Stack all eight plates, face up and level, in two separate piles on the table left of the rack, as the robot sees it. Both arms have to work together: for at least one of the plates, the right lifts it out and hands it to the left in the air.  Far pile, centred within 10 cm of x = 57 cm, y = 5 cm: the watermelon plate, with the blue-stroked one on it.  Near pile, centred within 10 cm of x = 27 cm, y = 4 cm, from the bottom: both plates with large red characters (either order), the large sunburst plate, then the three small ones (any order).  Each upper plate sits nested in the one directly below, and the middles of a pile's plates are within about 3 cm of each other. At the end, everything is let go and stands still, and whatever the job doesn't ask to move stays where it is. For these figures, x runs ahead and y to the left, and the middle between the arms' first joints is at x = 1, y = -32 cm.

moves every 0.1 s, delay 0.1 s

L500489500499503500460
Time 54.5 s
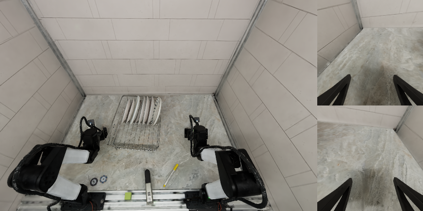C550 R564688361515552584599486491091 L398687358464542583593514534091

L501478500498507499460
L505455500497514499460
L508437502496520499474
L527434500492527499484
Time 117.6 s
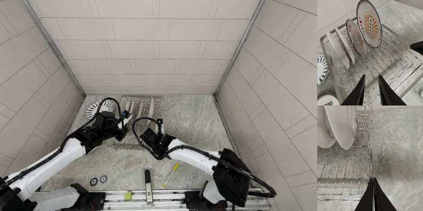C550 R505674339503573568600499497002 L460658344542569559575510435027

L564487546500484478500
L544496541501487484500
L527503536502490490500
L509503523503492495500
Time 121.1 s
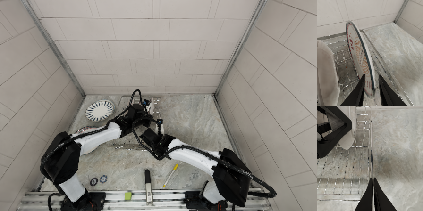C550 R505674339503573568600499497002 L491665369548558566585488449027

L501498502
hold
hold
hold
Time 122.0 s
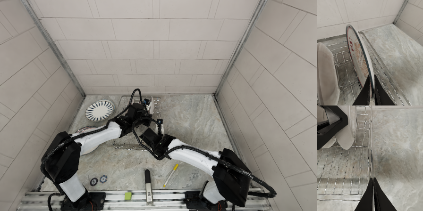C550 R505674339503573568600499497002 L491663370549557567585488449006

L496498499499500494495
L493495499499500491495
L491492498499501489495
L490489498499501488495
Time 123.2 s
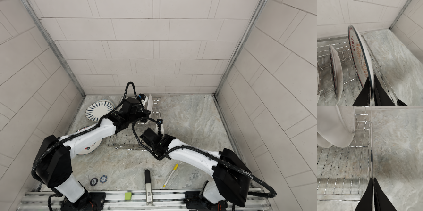C550 R505674339503573568600499497002 L490652367554555564584475451005

L494401450542502494495
L490403454544500494495
L475405460542499499495
L462406461539499504495
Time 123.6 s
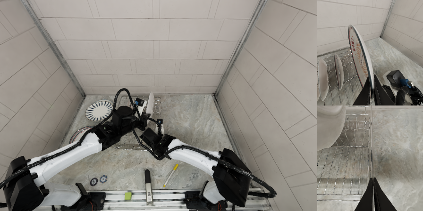C550 R505674339503573568600499497002 L490635350559538571579489440005

L441417464530500514495
L424431466522499524495
L413466472513499532495
L413494476508500537495
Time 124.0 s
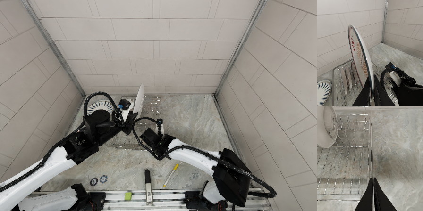C550 R505674339503573568600499497002 L473616339556529578578513439005

L421524478504502538495
L431544478501505538495
L438553480500507536495
L440556481500509535495
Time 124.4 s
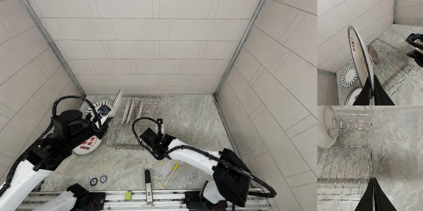C550 R505674339503573568600499497002 L448621336541544580574536443005

L441551484502509534496
L443546486504511534496
L445543488506512534496
L446542490506513534496
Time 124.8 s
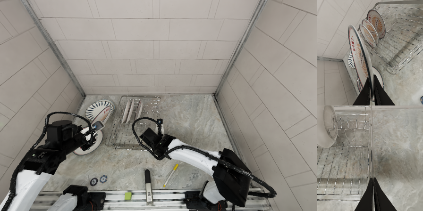C550 R505674339503573568600499497002 L425644331522564574560550438005

L445543492506514535496
L445542495506515535496
L447538500508515535496
L448532504509516535496
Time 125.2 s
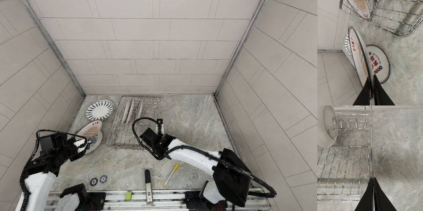C550 R505674339503573568600499497002 L403665324504574567543559432005

L459519510511516531496
L468508514511515527496
L483494517512514520496
L493485517512512514496
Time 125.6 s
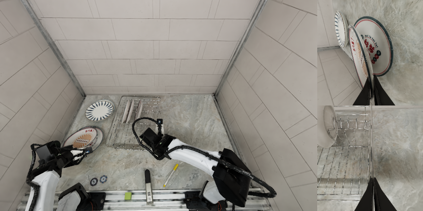C550 R505674339503573568600499497002 L387681320490576565522565427005

L498482516512509509496
L501484514510507506496
L502486511509506504496
L502488510508505504496
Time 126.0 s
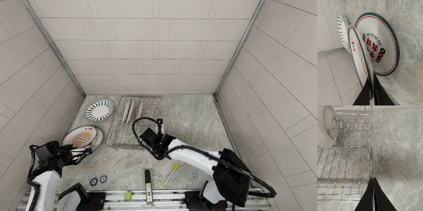C550 R505674339503573568600499497002 L386680322488572568513569429005

L503489508507504503496
L501491506505503502496
L501494504503502501496
L501497502
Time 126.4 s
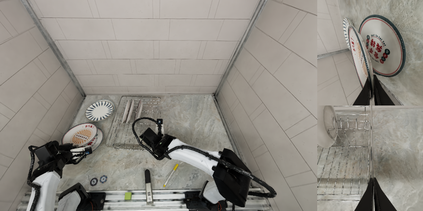C550 R505674339503573568600499497002 L386677324489568573509573433005

hold
hold
hold
L505507498502501500496
L511515497505502500496
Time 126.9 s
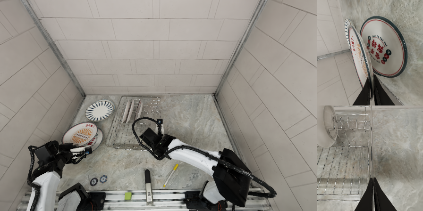C550 R505674339503573568600499497002 L386677325490567574508574434005

L510526497504502499496
L507532498502501498496
L501524502
L498515505503500500496
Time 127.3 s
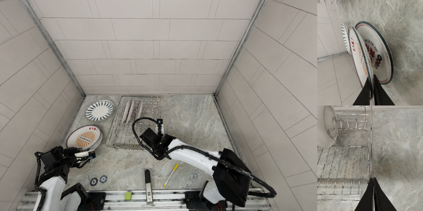C550 R505674339503573568600499497002 L389686323492566575507575435005

L497505506504500501496
L498500505503499501496
L500503501500499500514
L500506500498499499514
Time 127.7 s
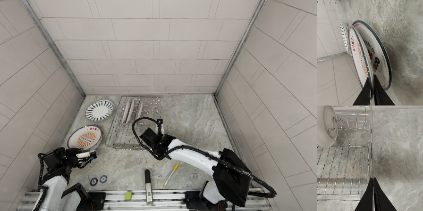C550 R505674339503573568600499497002 L389688324492564576506577436005

L500507498496499498511
L501511495493498497500
L502510488492498497500
L503508481491498497500
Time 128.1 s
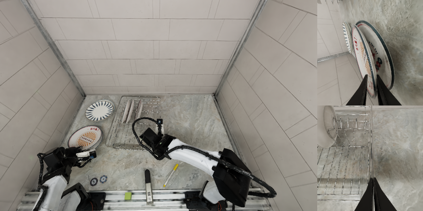C550 R505674339503573568600499497002 L389687325491562578505578438018

L503505474491498497500
L505503469491499497500
L506500470490499496500
L509499472490500494500
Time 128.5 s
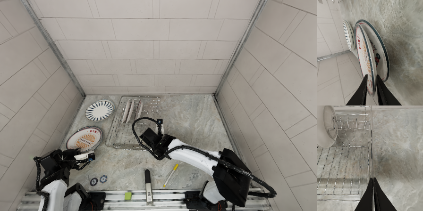C550 R505674339503573568600499497002 L388684321488561578503579439018

L510503478490501493500
L510510482490501493500
L511515486490501493500
L510514488491500493500
